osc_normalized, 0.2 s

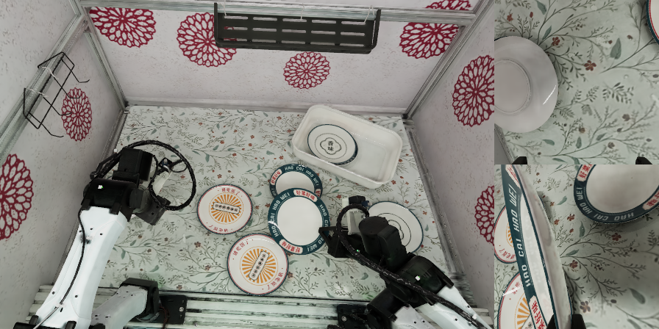R 180 -151 160, 58 53 -62, 19 -83 -52, 4. L 225 310 190, 40 10 -91, -42 -86 -28, 66. Camera -117 49 900, 56 1 -83, 5 -100 2

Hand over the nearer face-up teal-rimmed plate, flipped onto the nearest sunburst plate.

[0.018, 0.178, 0.046, -0.157, -0.135, 0.064, 1.00, 0.017, -0.130, 0.086, -0.171, 0.049, 0.158, -0.37]
